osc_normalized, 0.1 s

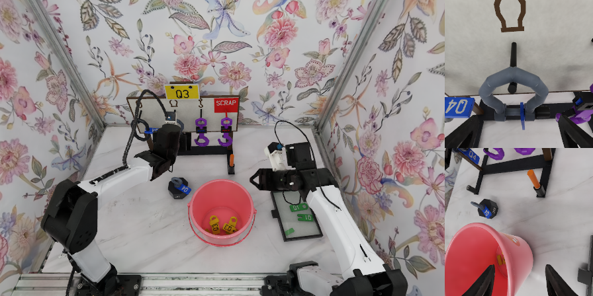R 279 -183 226, 44 53 -73, 27 -85 -45, 55. L 482 124 233, 93 4 -37, 2 -100 -5, 89. Camera -130 -55 880, 64 0 -77, 0 -100 1

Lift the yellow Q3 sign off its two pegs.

[-0.013, 0.026, 0.020, -0.005, -0.086, 0.069, -0.18, 0.003, -0.003, 0.008, 0.001, -0.005, -0.003, -0.90]
